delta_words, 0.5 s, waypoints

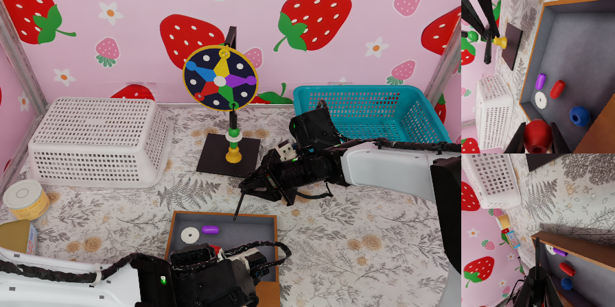R 33 594 467, -79 59 16, 53 79 -30, 14. L -47 611 323, 10 58 81, 24 77 -59, 26. Camera 714, 0 73 69, 100 0 0

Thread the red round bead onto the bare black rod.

R left 2 up 2 away 6 tipaway 1 cw 1 close 14 L right 25 up 39 away 12 tipaway 23 cw 8 tipright 2 close 6
